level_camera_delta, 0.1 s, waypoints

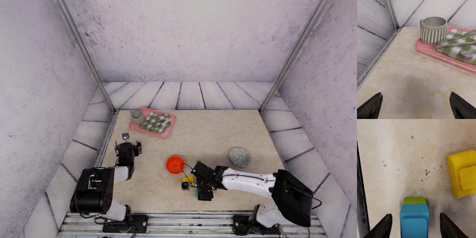R 105 857 235, -24 97 1, 0 -1 100, 59. L -297 799 483, -26 42 87, 97 8 24, 88. Camera 895, 0 76 65, 100 0 0

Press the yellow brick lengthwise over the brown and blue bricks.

R499499498499500501501 L500500500
